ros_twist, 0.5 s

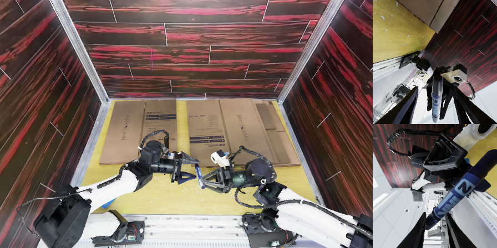R 106 -36 243, -1 100 0, 0 0 -100, 34. L 175 -11 195, -7 -97 -21, 57 -22 79, 64. Camera -120 35 874, 61 -3 -79, -6 -100 -1

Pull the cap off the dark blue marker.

right_twist: {linear: {x: 0.000, y: 0.000, z: 0.000}, angular: {x: 0.00, y: 0.00, z: 0.00}}
right_gripper: {position: 0.036}
left_twist: {linear: {x: 0.000, y: 0.000, z: -0.001}, angular: {x: 0.00, y: 0.00, z: 0.00}}
left_gripper: {position: 0.065}
